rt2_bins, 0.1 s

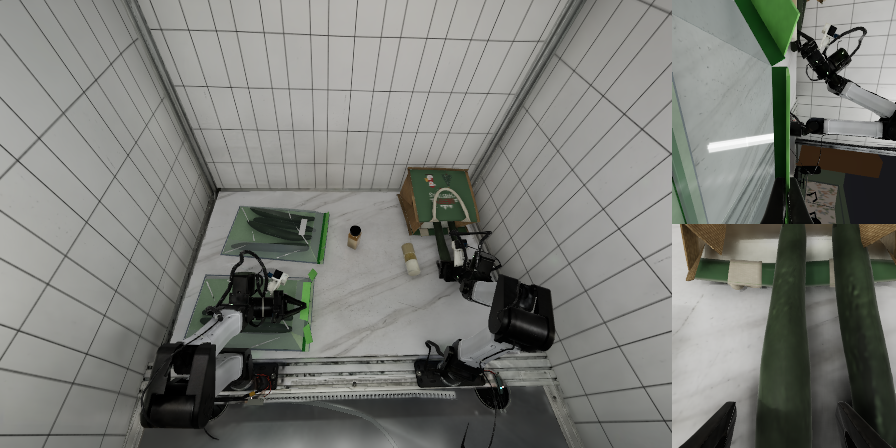R 358 -389 30, 79 4 -61, 5 -100 0, 69. L 170 135 101, 11 -97 -23, -1 -23 97, 1. Camera -137 67 909, 61 -4 -79, -2 -100 3

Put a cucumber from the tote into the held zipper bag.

0 128 129 125 129 129 129 63 128 128 128 128 128 128 255
